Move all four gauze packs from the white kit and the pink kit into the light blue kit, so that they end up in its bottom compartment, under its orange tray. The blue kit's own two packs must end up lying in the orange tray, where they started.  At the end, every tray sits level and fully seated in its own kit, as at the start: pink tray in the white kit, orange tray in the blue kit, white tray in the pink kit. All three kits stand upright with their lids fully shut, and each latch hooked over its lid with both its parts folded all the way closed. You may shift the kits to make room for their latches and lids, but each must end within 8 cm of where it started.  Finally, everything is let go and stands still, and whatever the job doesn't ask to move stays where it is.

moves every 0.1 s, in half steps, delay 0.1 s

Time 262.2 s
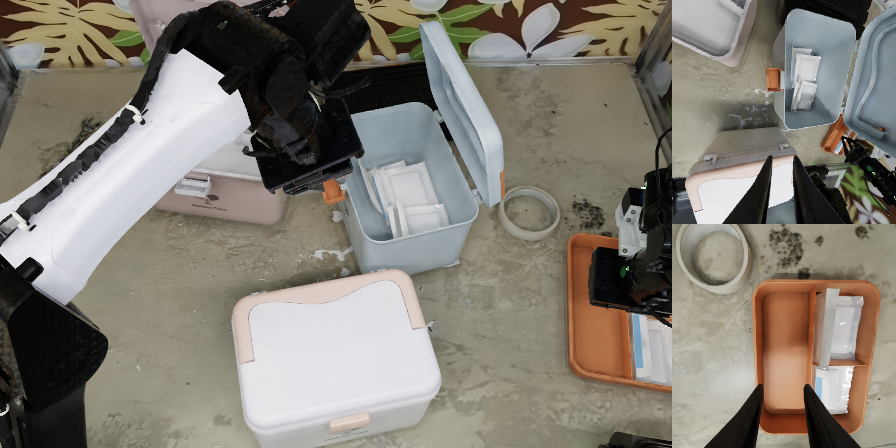C557 R592681340505596528598500481043 L502639354527594521591468526023

L504504502
L504504502
L504504502
L504504502
L503504501
L504504502
L488496526511502503522
L474488549523506507522
L460480572534506510511
L453472583541508510500
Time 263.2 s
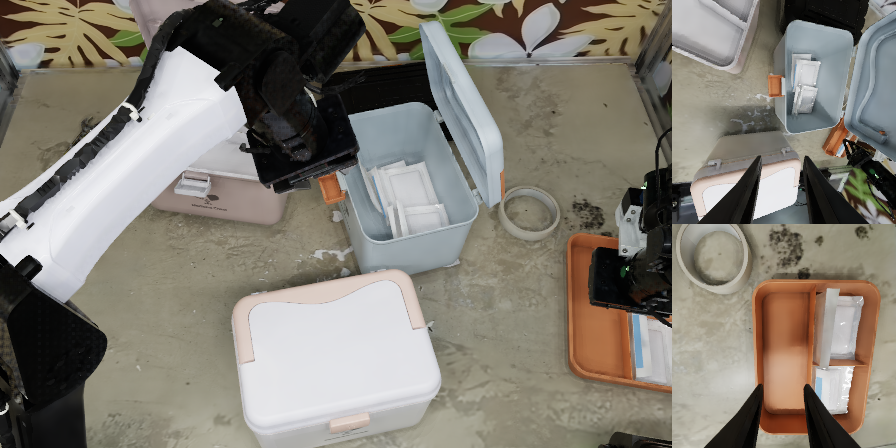C557 R592681340505596528598500481043 L498638359525593527592469523044

L460474569539508509500
L459466567540510508500
L459454570545510508500
L461448566543510504500
L457446571544508506500
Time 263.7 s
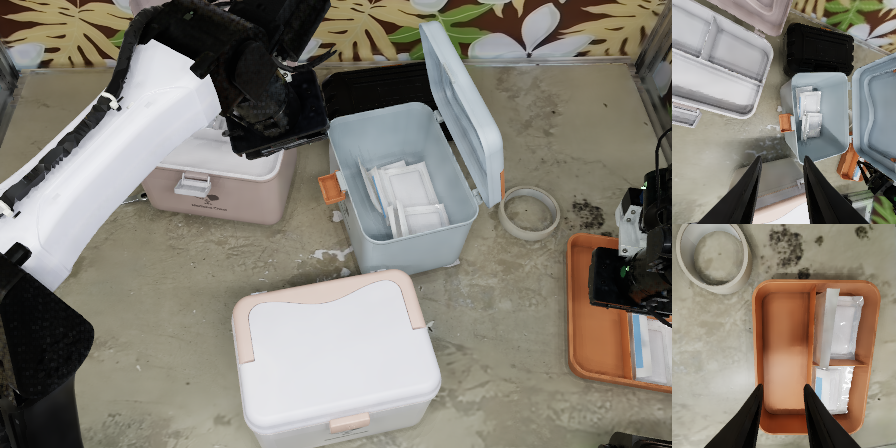C557 R592681340505596528598500481043 L490637372519588543595473513044

L456446574546510507500
L463450565542508507500
L459446567545510508500
L460438572549510507500
L463440563545510505500
